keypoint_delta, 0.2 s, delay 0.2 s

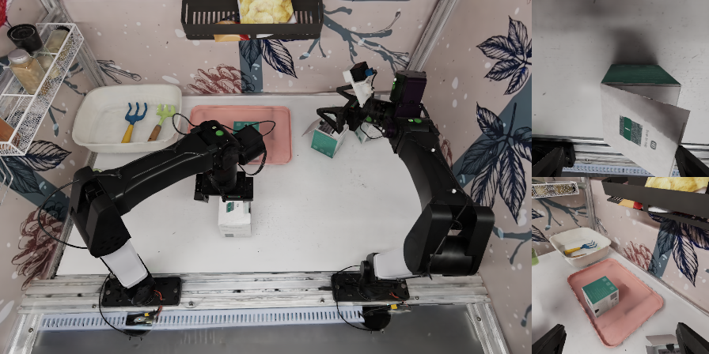R 170 553 568, -77 27 58, 61 1 79, 89. L -101 704 367, -6 100 2, 100 6 3, 88. Camera 867, 0 85 53, 100 -1 0

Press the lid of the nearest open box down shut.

R500500500497500496503500503 L510534505486507492479489492
